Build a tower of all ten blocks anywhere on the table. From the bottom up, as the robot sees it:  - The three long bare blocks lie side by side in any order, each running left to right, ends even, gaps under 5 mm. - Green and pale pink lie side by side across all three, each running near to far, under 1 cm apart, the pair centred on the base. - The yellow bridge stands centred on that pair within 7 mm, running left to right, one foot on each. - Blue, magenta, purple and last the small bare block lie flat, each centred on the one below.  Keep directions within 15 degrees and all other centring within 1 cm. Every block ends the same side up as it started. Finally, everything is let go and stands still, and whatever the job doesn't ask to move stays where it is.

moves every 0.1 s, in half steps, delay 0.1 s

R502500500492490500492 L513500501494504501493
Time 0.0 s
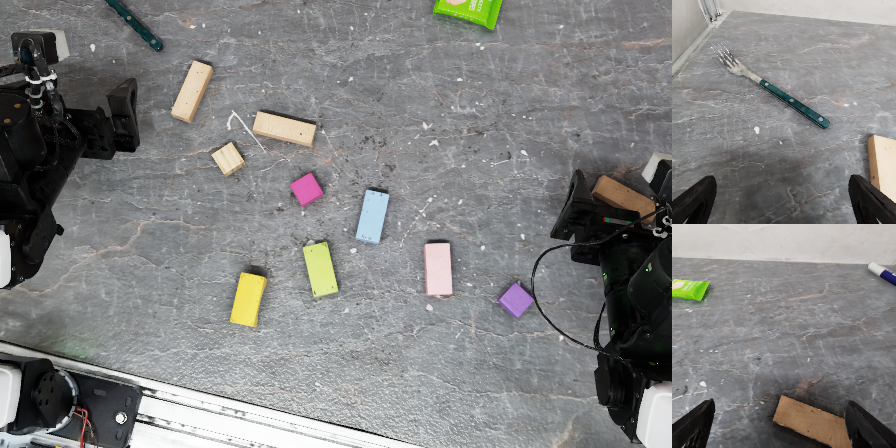C580 R580674295515545588599499483093 L428678326511552585599496490092

R506500499486480501492 L527500500488506503493
R506498501471460501489 L548496503477512506489
R506488507463444500493 L568490502469518507492
R497490505452426497489 L582490501458520512489
R485508489439412494492 L590500491448522514493
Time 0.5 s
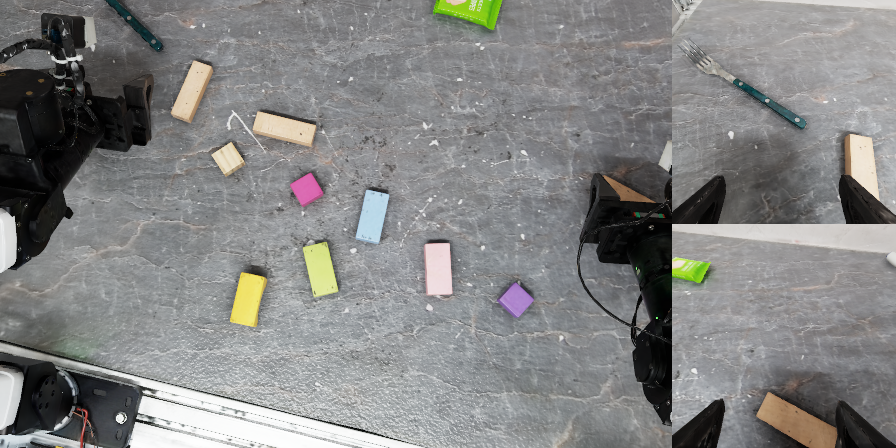C580 R585674297504557582600497497078 L437676329516561578598497482077

R477528473430406490489 L586518480441522520489
R473546457423404485492 L575540470438520523492
R471550445421404480500 L549562462443514522500
R475544438424404475500 L530566460453510519500
R481538437431408469500 L506558466468504514500
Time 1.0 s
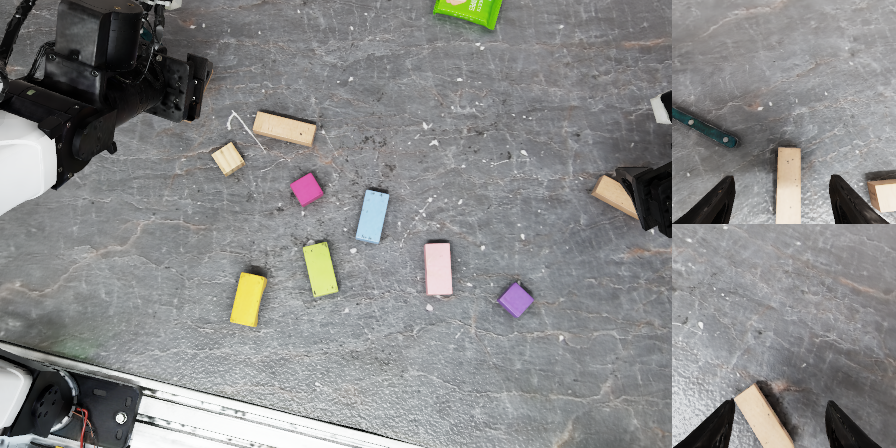C580 R588674301479583552588492548065 L455675331521580556594498467065

R491536434436412464500 L498544476482502510500
R489540437447424467500 L497530486491500506500
R493540442454438470500 L498526492495500503500
R496542450467460481500 L498528492
R497538462475476489500 L499530494
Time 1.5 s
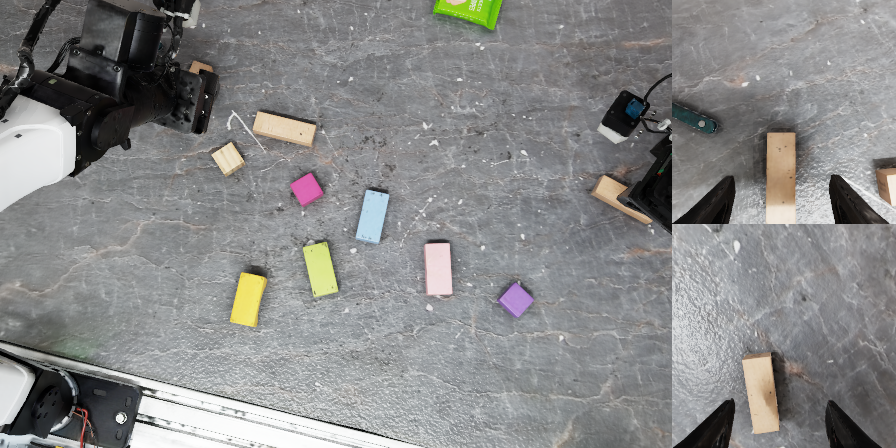C580 R588680297483597518556494583065 L456681328518586548594499466065

R497534472483486496500 L498530492
R494534475485492499500 L498530492
R493536477488494501500 L498528492
R490538476488496503500 L499526494
R490536476488496503500 L499524494
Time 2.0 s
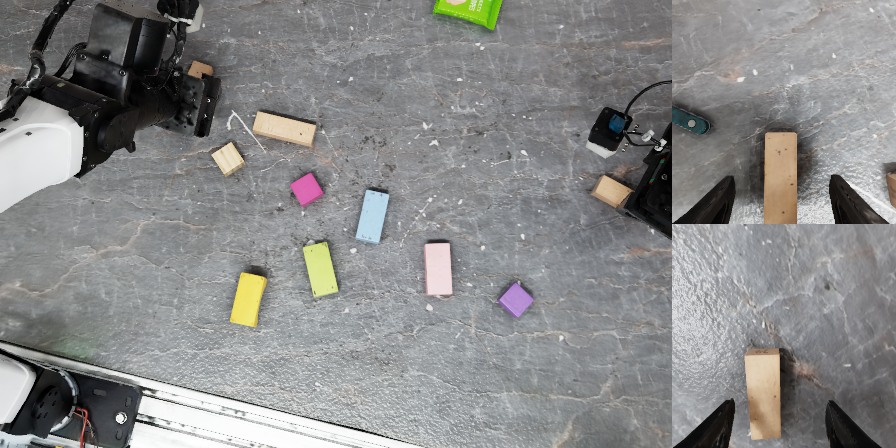C580 R589684296486598514550495586065 L456685328518586547594499466065

R491532478488496503500 L498524492
R491524480488496503500 L498520492
R489520478488498503500 L498518492
R488518476488498503500 L498516492
R488516476486498503500 L498516490
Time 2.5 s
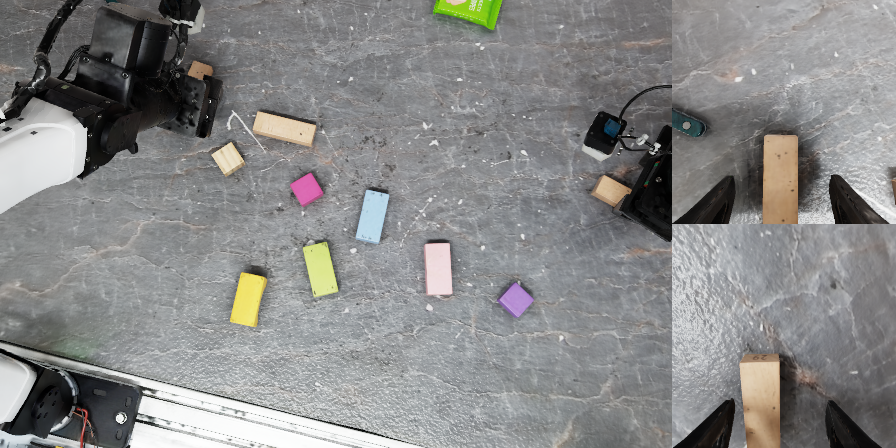C580 R589686296486598514550495587065 L456686328518586548594499466065

R488516474486498503500 L498516490
R488516474486498503500 L497516488
R488514476488498503500 L498514490
R491510480490498502500 L499508494
R494506485492498502500
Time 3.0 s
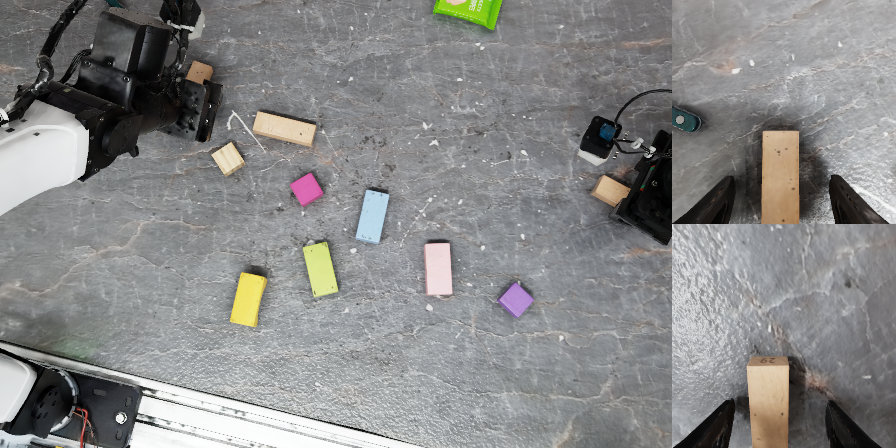C580 R588688294486598511549498587065 L455688327518587547594499466065

R498502492
hold
hold
R501496504
R501496506
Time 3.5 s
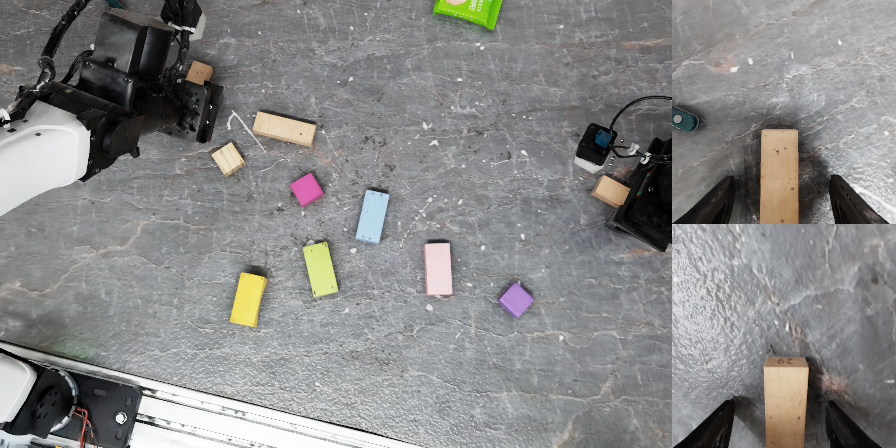C580 R587689292485599507549501587065 L455688327518587547594499466065

R501496506
R501496506 L500500500500500500460
R501496504 L500500500500500500460
R501498506 L500500500500500500470
R501498506 L500500500500500500490
R501496506 L500500500500500500492
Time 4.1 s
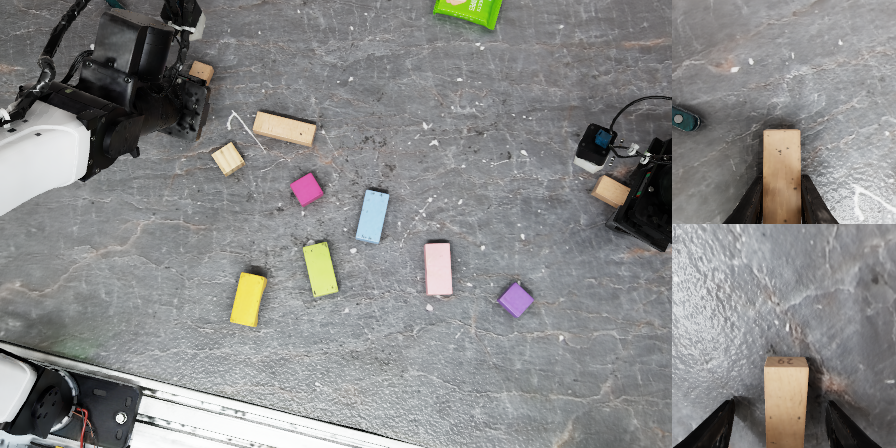C580 R587689292485599507549501587065 L455688327518587547594499466024

R501498504 L500500500500500500493
R501498504 L500500500500500500493
L500470500500500500477
L500440498
L531426493500516500490
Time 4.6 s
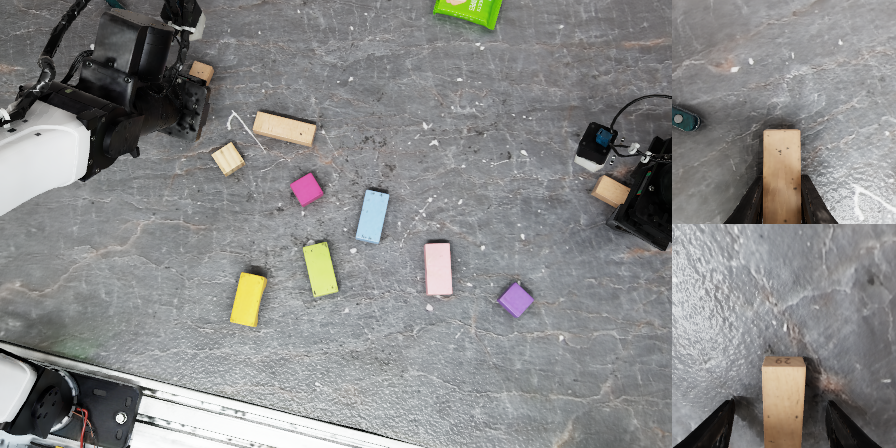C580 R588689292485599508549501587065 L455688327517587546594499466023

L561416490504530499490
L607428483504552499490
L629448472502566500490
L644464464500576498490
L647480463498580499490
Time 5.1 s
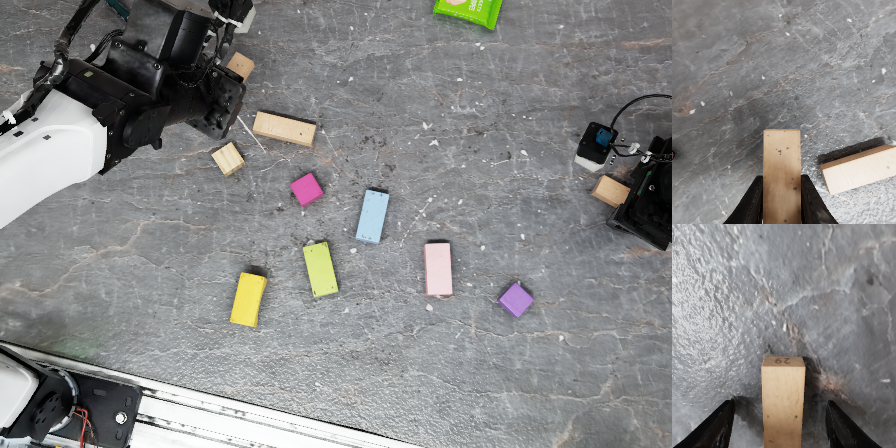C580 R588689293485599508549501587065 L471676325527586543583501444023

L647492461494582501490
L647492461496584501490
L648490459498586499490
L646492457497586497490
L645498453495586497490
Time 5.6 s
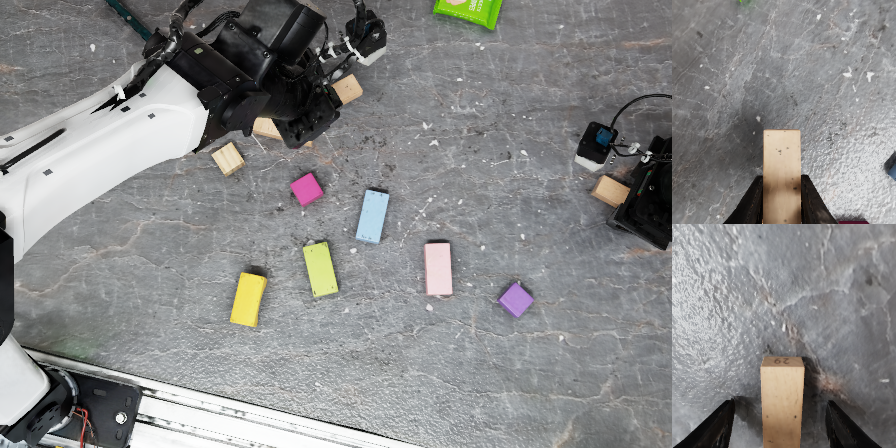C580 R588689293485599508549500587065 L501676319543587524545502411023

L643502452494586499490
L636508449494584499490
L627512447494582499490
L595522449492568500490
L567530453490556502490
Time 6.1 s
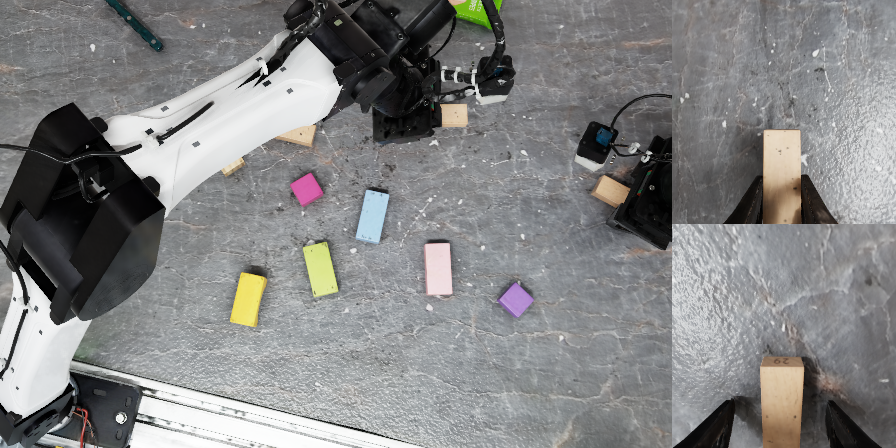C580 R588689293485599508549500587065 L532679315550586502497504400023

L526532461488536503490
L506528472490522500490
L493520477490512500490
L496516482491508498490
L499510486491506496490
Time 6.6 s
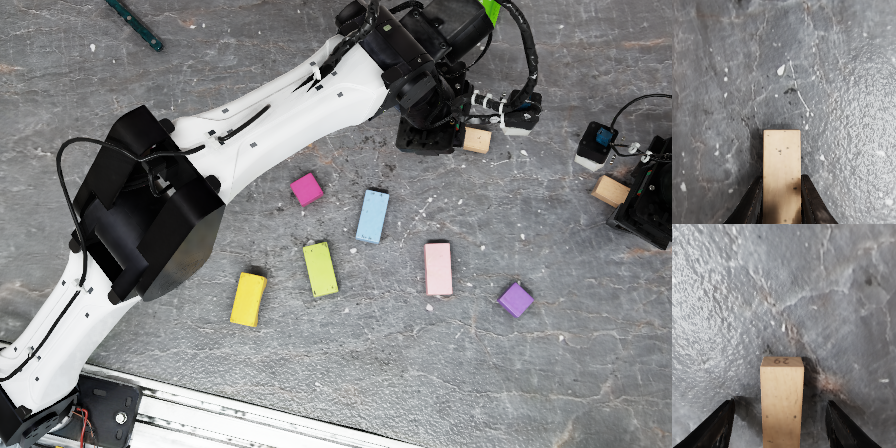C580 R588689293485599508549500587065 L537686312547588492480502402023

L501506487491506496490
L501502487493506496490
L502500489493504496490
L502500489493504496490
L502498489491504496490
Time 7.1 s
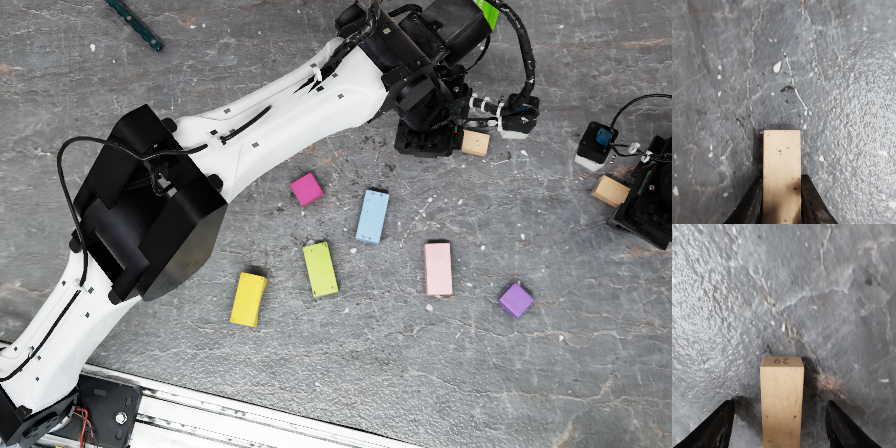C580 R588689293485599508549500587065 L537687311547588492479502402023

L500498490493504497490
L498500492493502497490
L499500494
L497502497
L495502497
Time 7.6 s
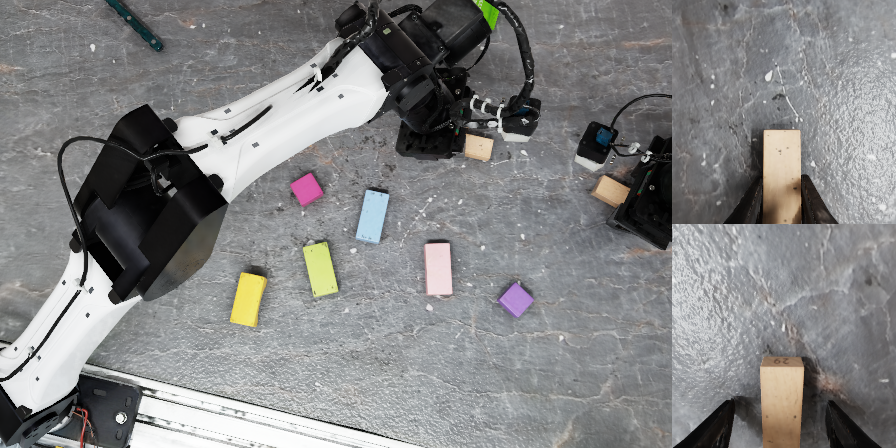C580 R588689293485599508549500587065 L538687310549586488477500403023

L496502499
L496502501
hold
hold
hold
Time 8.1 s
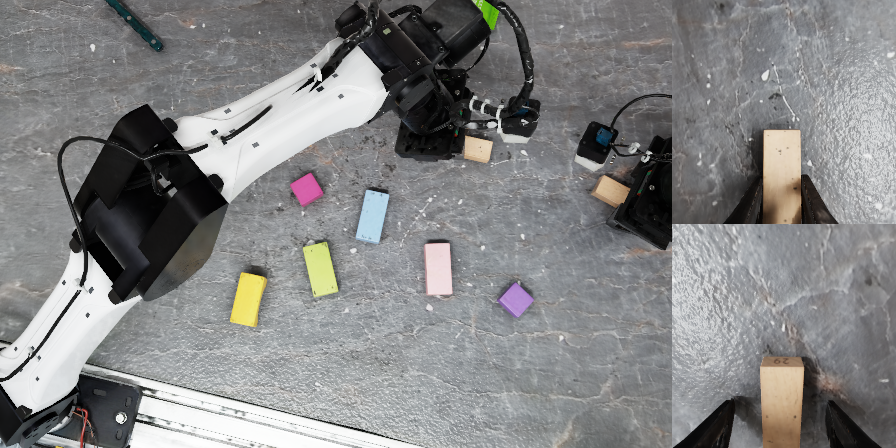C580 R588689293485599508549500587065 L538687309549586487477499403023

R500500500500500500460
R500500500500500500460
R500500500500500500469
R500500500500500500490
R500500500500500500492
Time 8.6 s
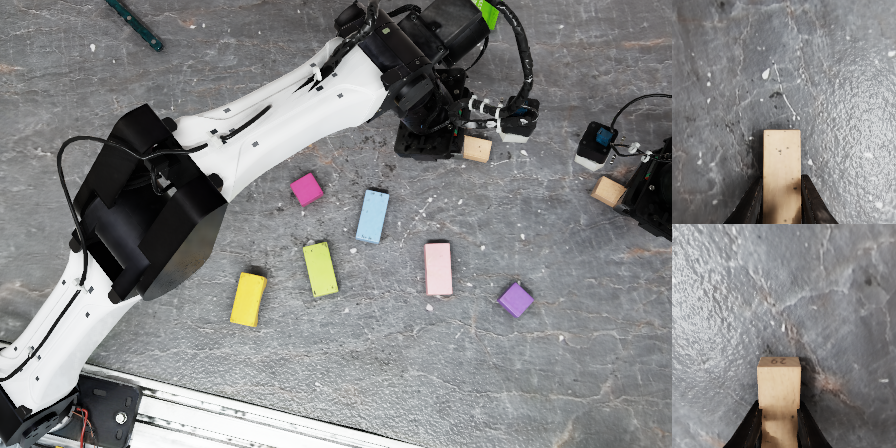C580 R588689293485599508549500587024 L538687310549586487477499403023

R500500500500500500492
R500500500500500500492
R500470500500500500476 L500504500
R500440498 L500508500
R500444498 L502506500502500501522
R498458490 L502504501502500500522
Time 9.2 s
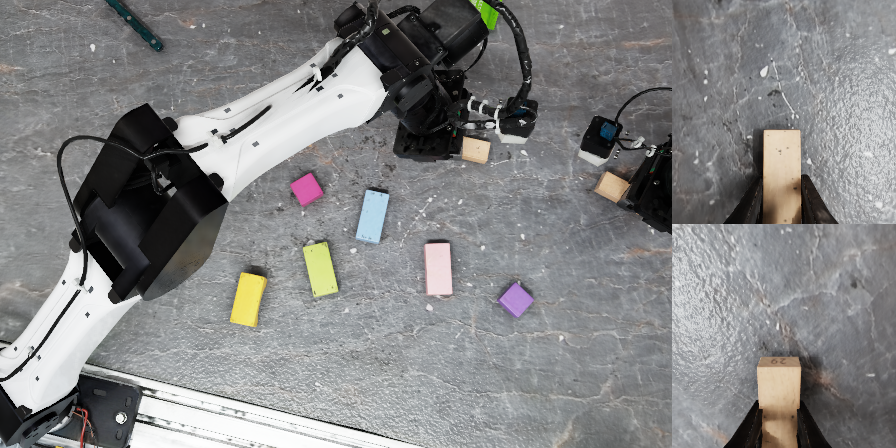C580 R588685294485599508549500587024 L537688309549586487477498403024

R496476484 L502504501502500500519
R497482486 L503502503
R498482490 L505500505
R498482492 L505500505
R499484494 L505462505
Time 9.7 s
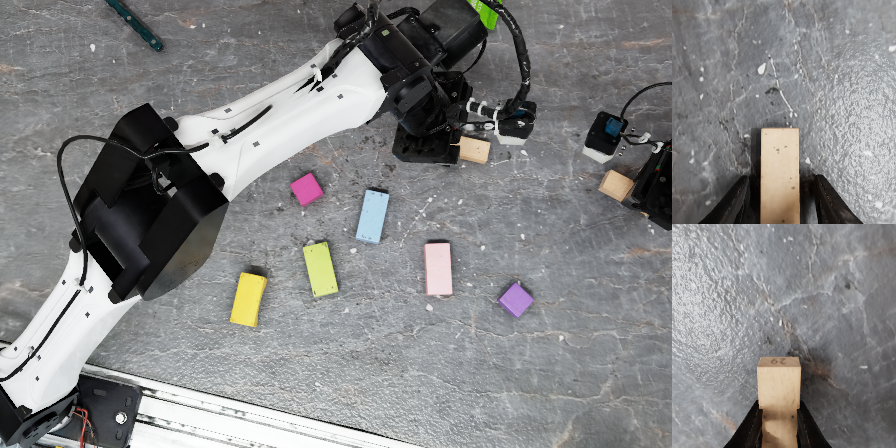C580 R588683293485599507549501587024 L537688309548587487477498403044

R499490496 L505426503
R499496496 L478416509502478501500
R499504496 L449422512501456506500
R473494500498496500490 L408440509500428510512
R447484502498494500490 L397428526506408509512
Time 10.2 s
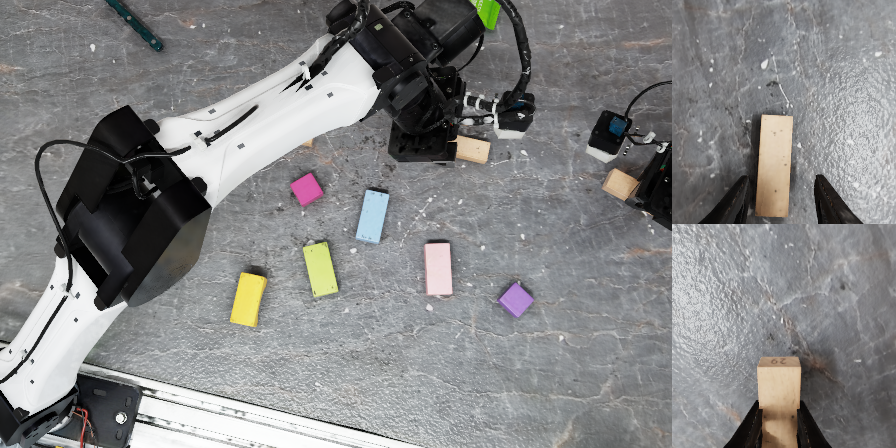C580 R588681293485599508548500587024 L532684308545588489487494401047

R409480507498488500490 L397424541514396505519
R385480511500486502490 L401428550515390503513
R378484512500486500490 L397446549513386503519
R376492513498488500490 L392458546509384504513
R378496514498490500490 L387468543507382504518
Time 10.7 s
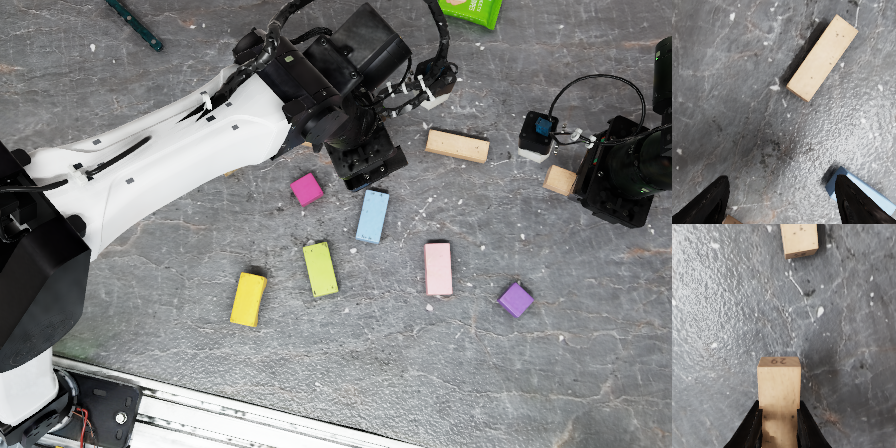C580 R567678294484599505535501594024 L510679309534593513545496411077

R379498520500490500490 L384470542505382505512
R388508522500492500490 L391476536505390503507
R394522519496492499490 L397482533505400503500
R417536515494496499490 L415490522505420503500
R436542515494498499490 L434492516505438503500
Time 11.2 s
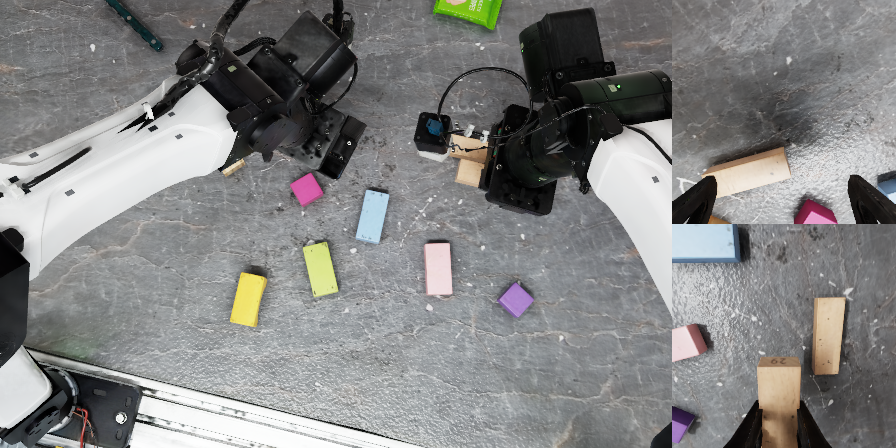C580 R542676296483598505522499597024 L491680313516595526589498455091

R468544512 L457484510506460501500
R487544515 L473474508508476500500
R498546517500506500490 L483470508510486500500
R499550515 L488468509510490500500
R500554510 L488468509511492502500
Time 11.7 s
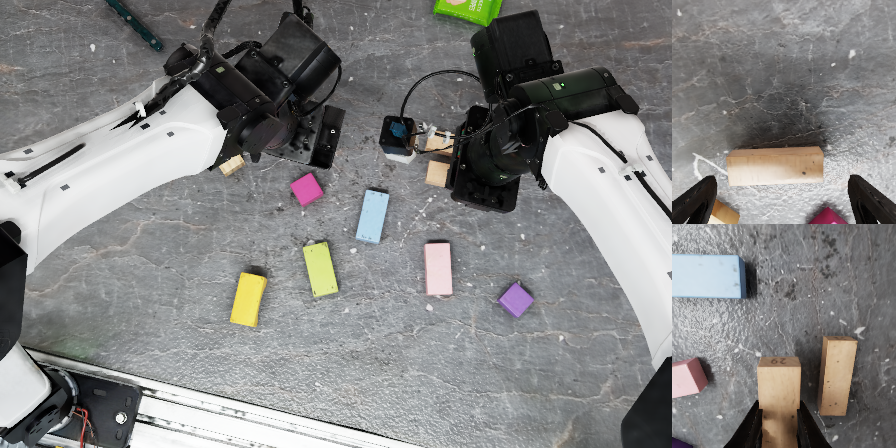C580 R535680297483599503520500598024 L485683314510596527596498473091

R502556508496506499490 L488468509511494502500
R507550511498506499490 L490472509509496502500
R510544514498506499490 L493484504504498501500
R510538514496506499490 L494498499
R509536512496506499490 L495504497
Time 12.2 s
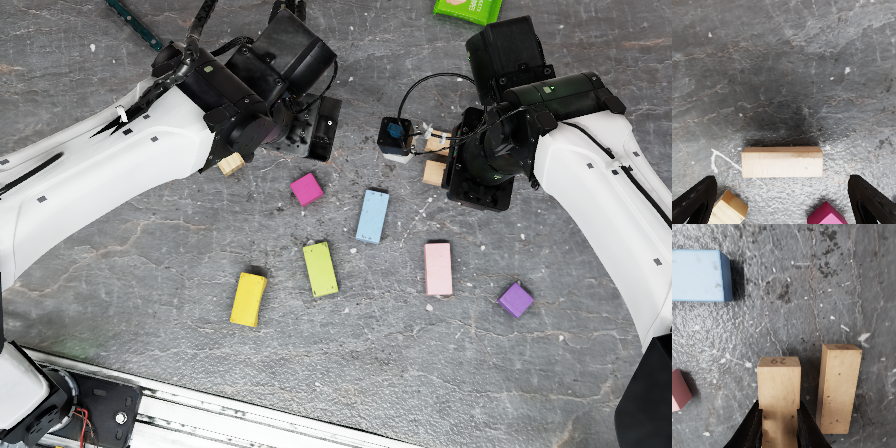C580 R535684298483599503521500598024 L484678315509594532597499475091

R507530511 L498504499
R505524513 L498504499
R505520513
R505520513
R505520513
R505520513
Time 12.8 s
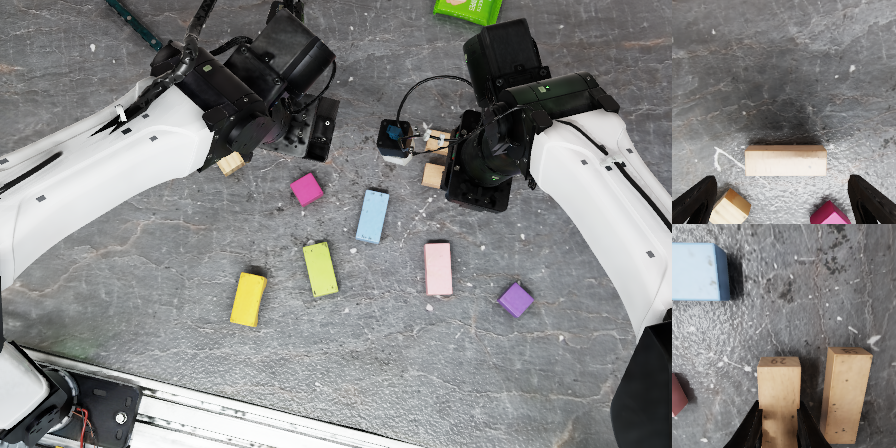C580 R535686298484599502521501598024 L484678315508594532597500476091

R505518511
R502510510
R500502508
R499498504
hold
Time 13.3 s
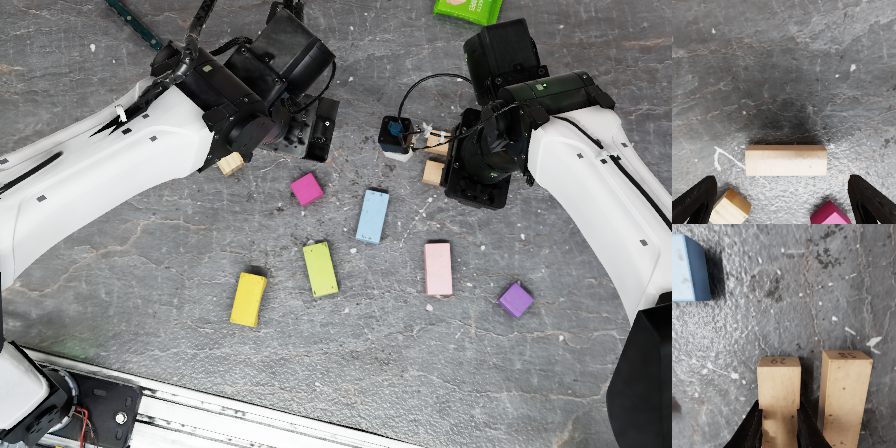C580 R536688300484599502523501597024 L484678315508595532597500476091

hold
hold
R501500498500498500514
R501500498500498500510
R500500498500498500509
hold
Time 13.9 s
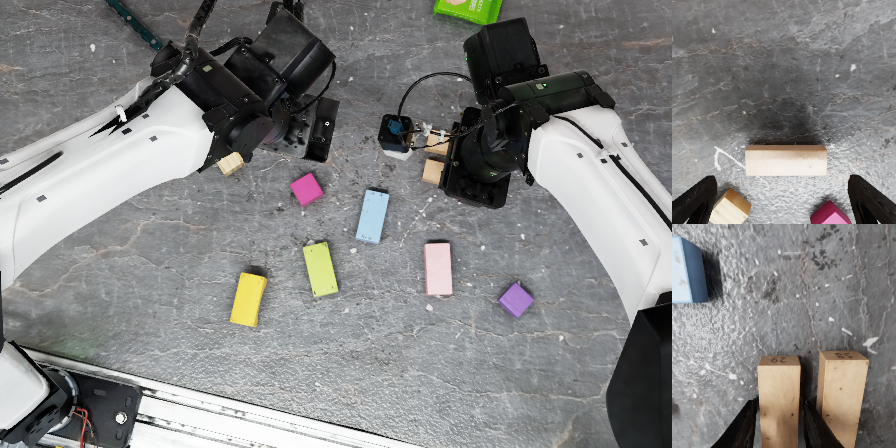C580 R536688300484599503523501597034 L484679315508595532597500476091

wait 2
R501470498 L504510501
R501440496 L504520499
R522418489500512500500 L506532499
R542404480502524501500 L506540499
R583410460500548502500 L508542500
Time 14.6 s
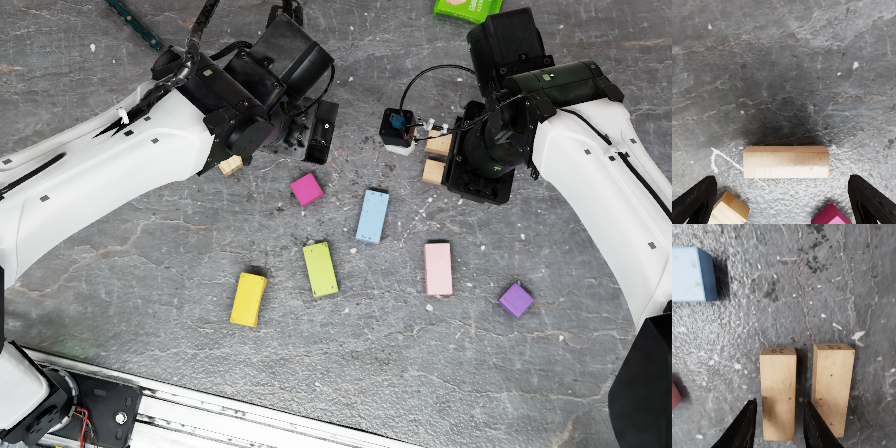C580 R537683300484599502525502597034 L484681315509595532597499476091

R610422445500566500500 L509540502
R628448431496580501500 L509532502
R629466428496584501500 L507524504
R626478433498586500500 L507516503
R624482440500586500500 L507512503
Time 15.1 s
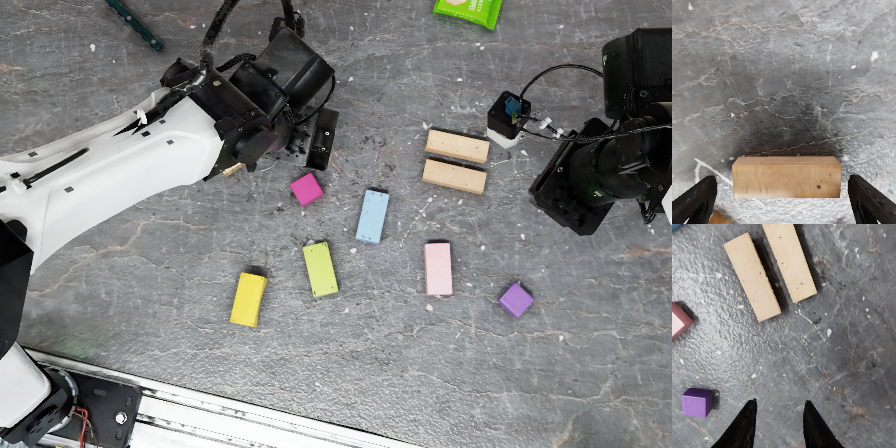C580 R561671290486599509563501577034 L484686315508595531597499476091

R612486451502580500500 L506510501
R601490458504572499500 L504512499
R573494468504556499500 L503512497
R552496477504542499500 L501512498
R526496490504526499500 L501510498
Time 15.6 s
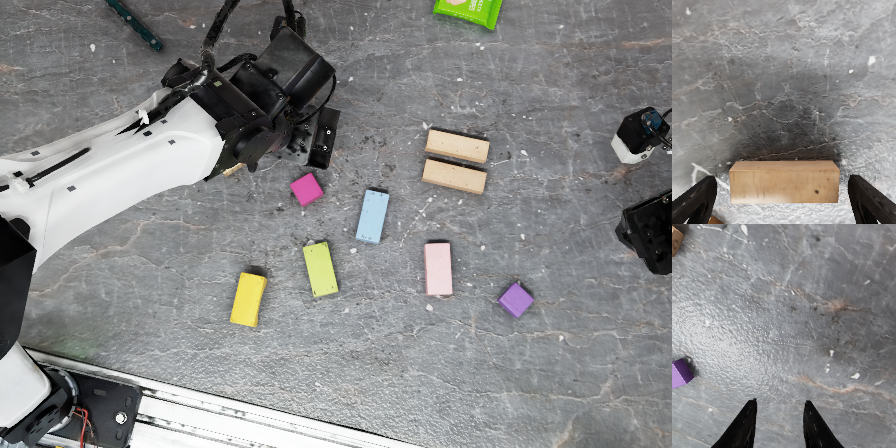C580 R583670281492599513592502540034 L484686315509594532597499476091

R509496496504514499500 L501506498
R501494498506506499500
R500492498506504499500
R498492499
R498492500
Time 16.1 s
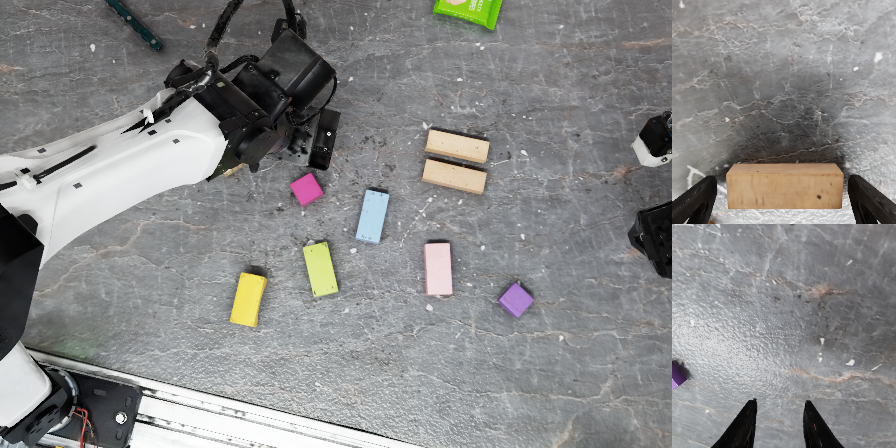C580 R585670280494599514595501533034 L484687315509595531597499476091

hold
hold
hold
hold
hold
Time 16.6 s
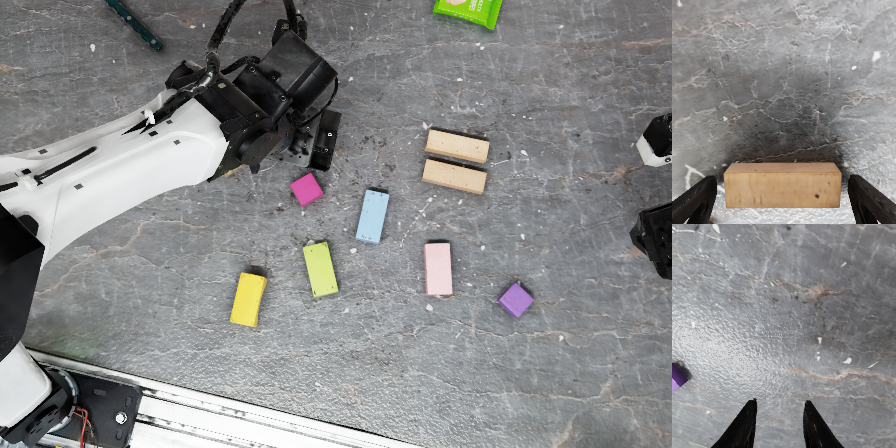C580 R585669280494599516595500531034 L484687315509595531597499476091

L498500500502500500474
L498500500502500500474
L500498502502500500486
L500496502502500500492
L500496502500500500492
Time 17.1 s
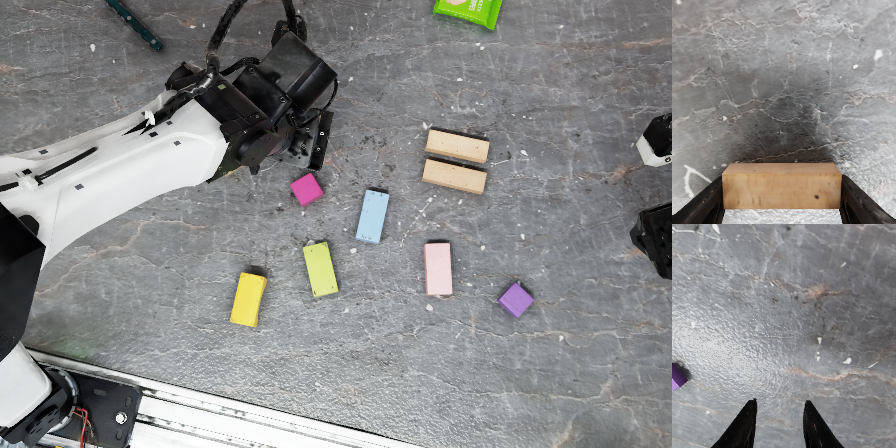C580 R585669280494599516595500531034 L484688315509595531597499476074

L500496502500500500492
L500466502
L498434500
L524424488
L553418479
L587428459
L602444445
L607464440500494502490
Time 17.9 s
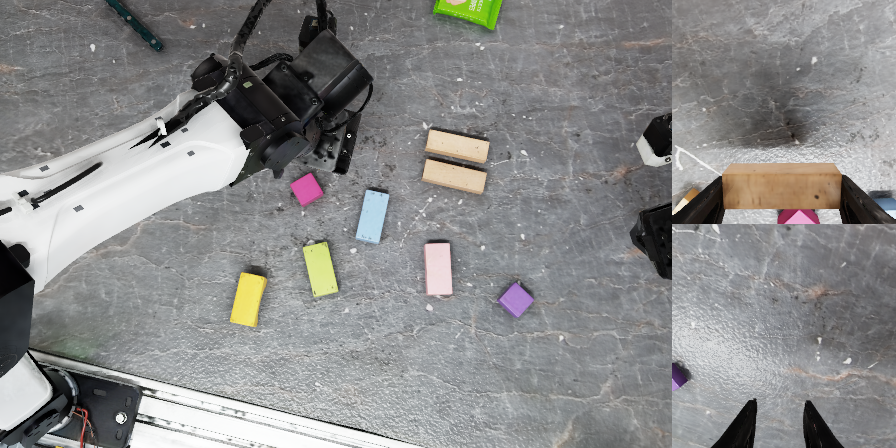C580 R585669280494599516595500531034 L495678310511594532596498473074

L605484440497490507490
L599500442496486509490
L597502442498486509490
L592504445499486506490
L587506449499486506490
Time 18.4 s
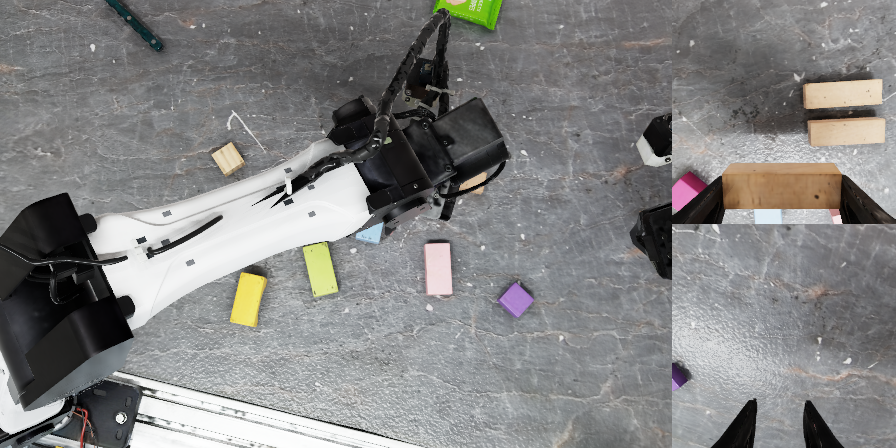C580 R585669280494599516595500531034 L521675297512594531596497472074

L561518463500488508490
L539530474500488508490
L506534490500490510490
L492532502500492508490
L490524509501494506490
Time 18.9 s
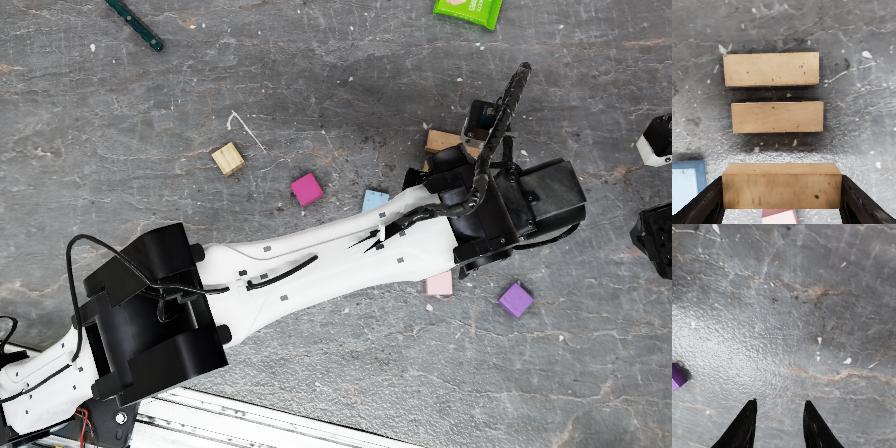C580 R585669280494599516595500531034 L535681289510595530597498476074

L492524510503496503490
L491530512503496503490
L490532517503496505490
L492526520503496505490
L495520522
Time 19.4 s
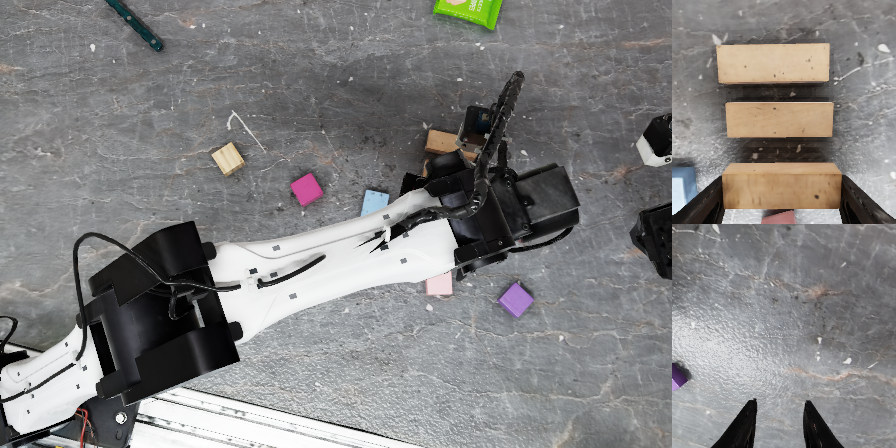C580 R585669280494599516595500531034 L535685289509595531597498477074

L494514520
L495508522
L495502522
L496500519
L496498519
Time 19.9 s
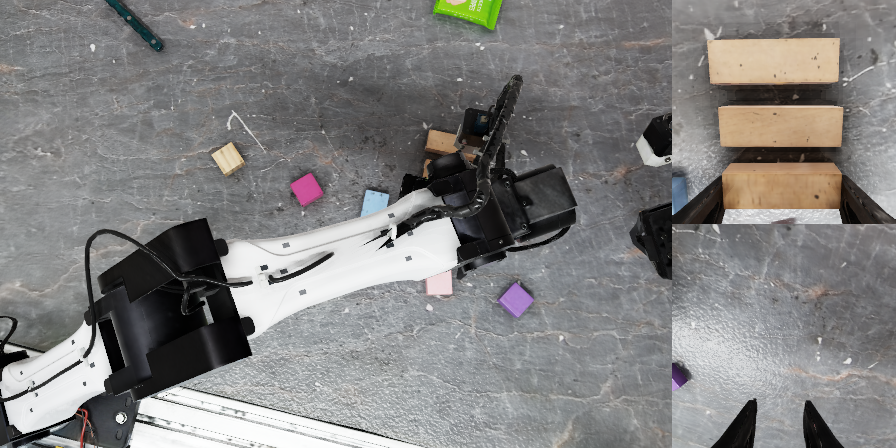C580 R585669280494599516595500531034 L534687289508595530597499477074

L498498517
L496498517
L495498514
L494498510
L495498503
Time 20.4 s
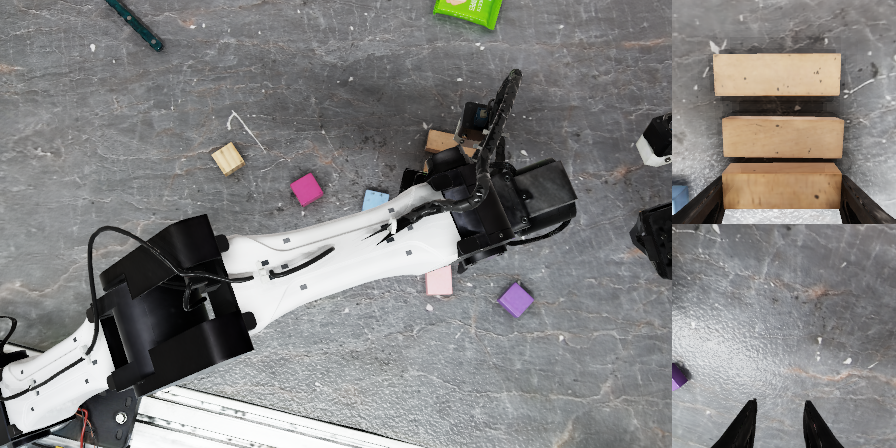C580 R585669280494599516595500531034 L534687291507595532598500478074

hold
L497502497
hold
hold
hold
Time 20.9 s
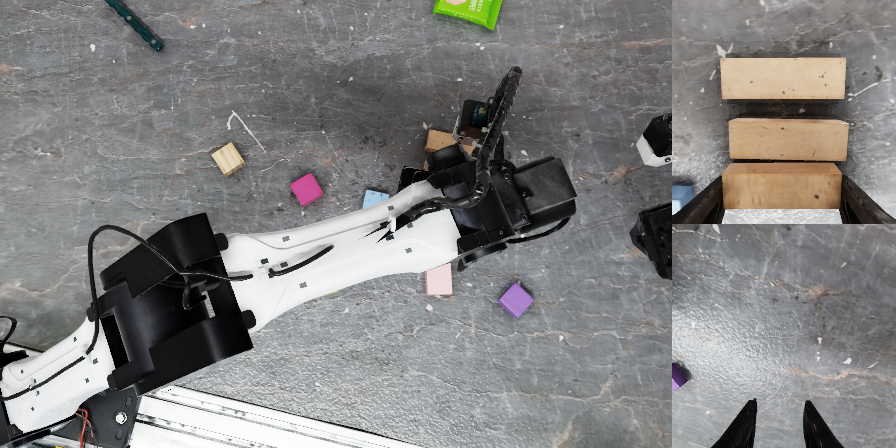C580 R585669280494599516595500531034 L534687292506595532598501479074

L503502505
L505502513
L506502517
L505502519500502498490
L502502518
L504500516
L507500513
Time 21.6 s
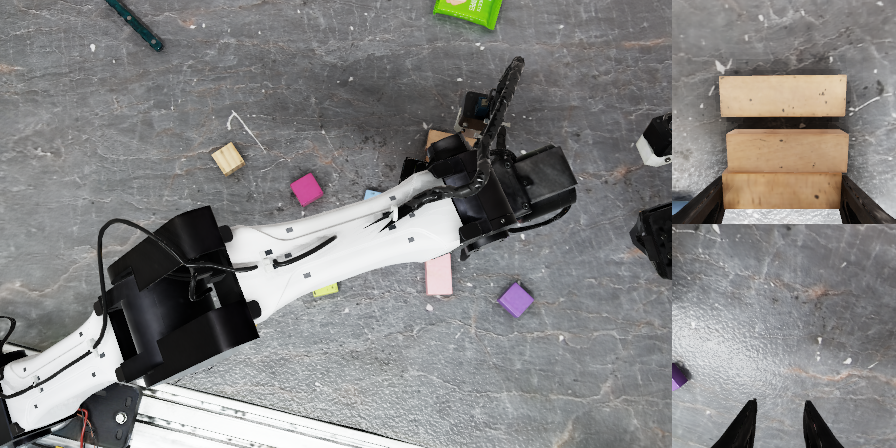C580 R585669280494599516595500531034 L534688295506594532597501478074

L507500511
L506500507
L506500507
L503500503
hold
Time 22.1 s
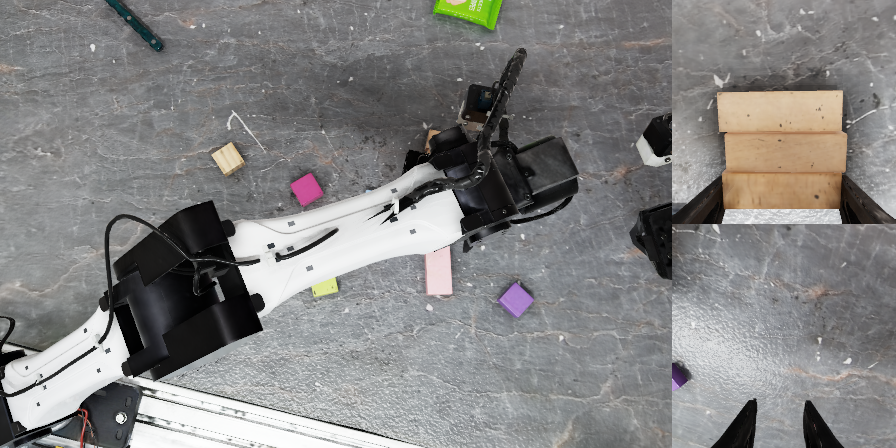C580 R585669280494599516595500531034 L535688297507594533597501477074

hold
hold
L502500500498498499519
L502500500498498499519
L503500497497500497514
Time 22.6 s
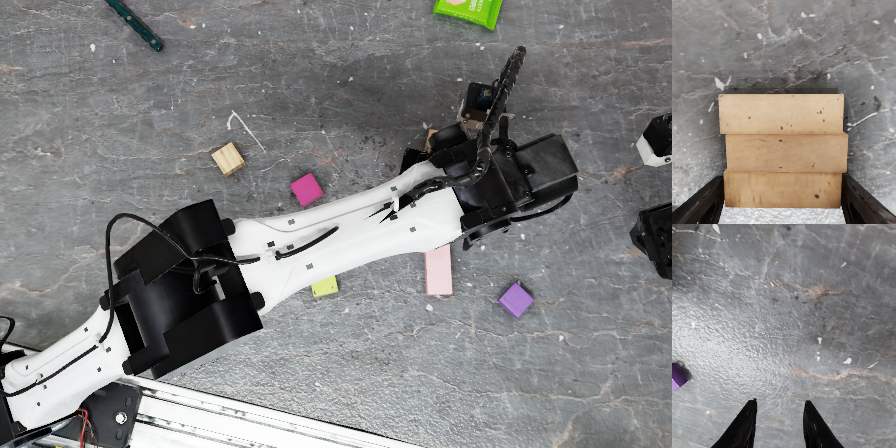C580 R585669280494599516595500532034 L535687297507594533597501477085

L501502496
L501502496
hold
L498466499
L498430499
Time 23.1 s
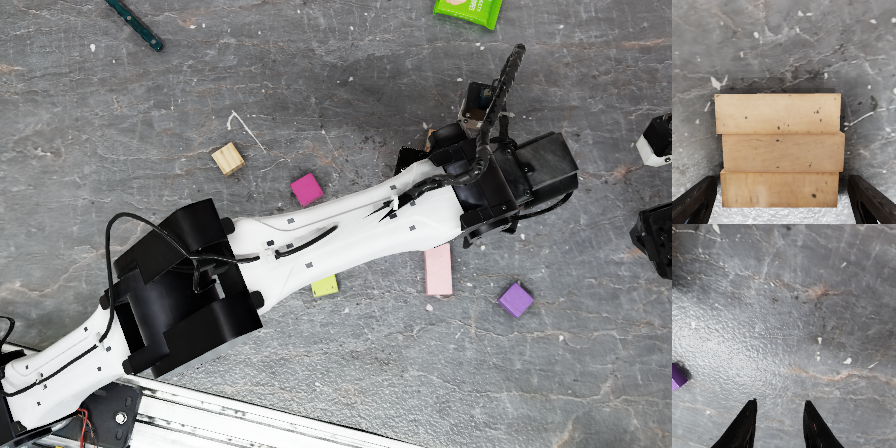C580 R585669280494599516595500532034 L536688297508595532597500477091

R479500497500502500508 L477410499504510499500
R457502494500504500508 L461400499507522496500
R419502488500512500515 L415412495510544498500
R397502489502520500510 L395412500514562490500
R378504490504528499515 L393418507519574483500
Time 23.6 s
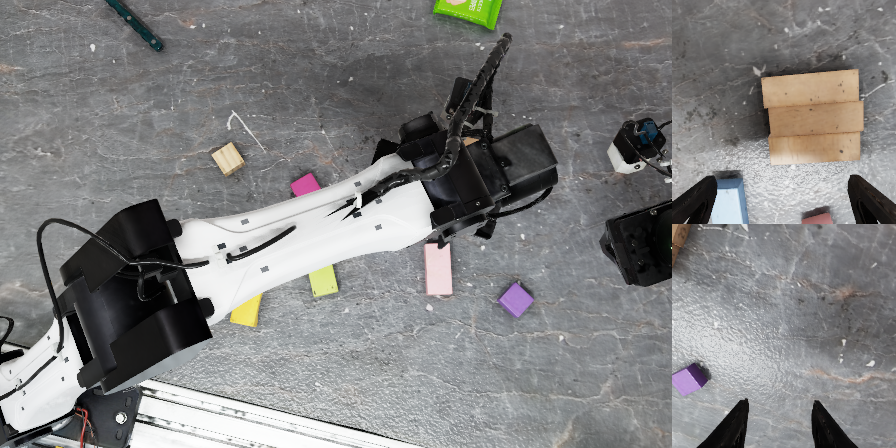C580 R576670277494599514595501533048 L524680295507595529594504466091

R374508489504536501510 L406426512523584476500
R372514489504540501515 L419440513524590472500
R373518493504544501510 L419454507522594472500
R376524496506544501505 L432462506523588474500
R381532499506546501500 L444464505521582475500
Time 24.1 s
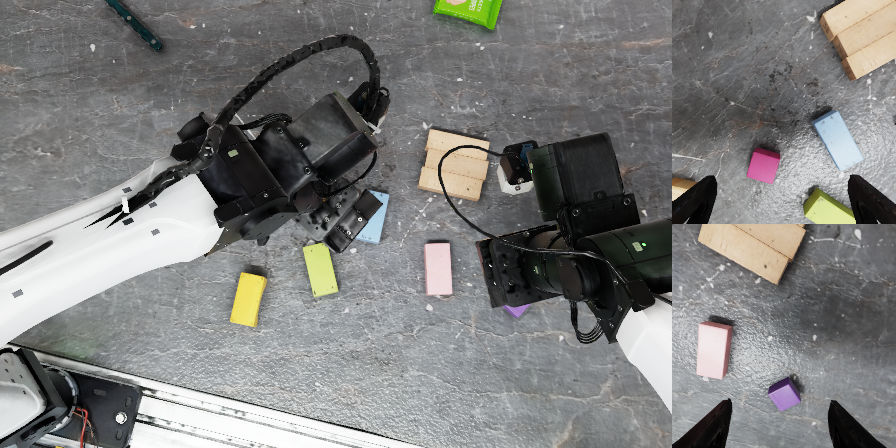C580 R546672272496599514597501524069 L495673294526593526571500430091

R410550503504542499500 L469468501519570477500
R436558509504536499500 L485472497516558480500
R471550517504528501500 L505474497514542482500
R491544521506520501500 L516476496511528485500
R499536521506514501500 L520474499511518487500
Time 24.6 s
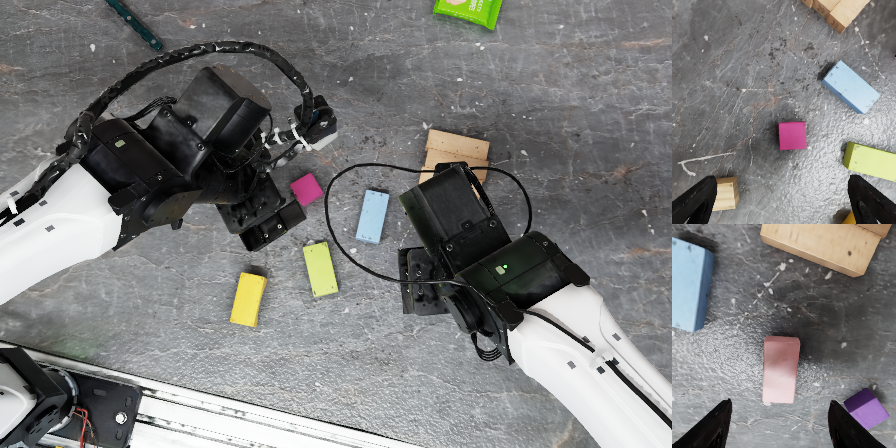C580 R531680269499599514600500509069 L485672295540590519546499411091

R500536518506510499500 L519474502509510488500
R500534516504506499500 L515476503508508490500
R500534516504504499500 L515476503508506490500
R499528515 L513478503506504490500
R499526515 L509486504504502493500
